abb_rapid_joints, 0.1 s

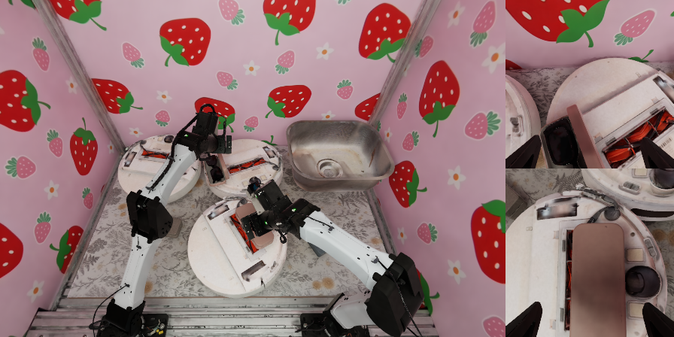R joints 42 80 66 -43 0 11, 269 -69 170, 40 36 -84, 51 -85 -12, 95. L joints -23 141 148 -52 -6 -15, 590 81 201, 69 -17 -70, -13 -98 11, 95. Camera -132 -45 908, 65 -1 -76, -1 -100 1
T_ROB_R: MoveAbsJ [42.0,80.4,66.2,-43.1,0.1,11.3], vmax, fine, tool0;
T_ROB_R: g_MoveTo 95.4;
T_ROB_L: MoveAbsJ [-23.0,141.1,148.4,-51.6,-5.9,-14.9], vmax, fine, tool0;
T_ROB_L: g_MoveTo 95.0;

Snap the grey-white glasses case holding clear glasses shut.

T_ROB_R: g_MoveTo 95.9;
T_ROB_L: MoveAbsJ [-23.6,140.7,148.2,-52.5,-7.2,-16.0], vmax, fine, tool0;
T_ROB_L: g_MoveTo 95.8;
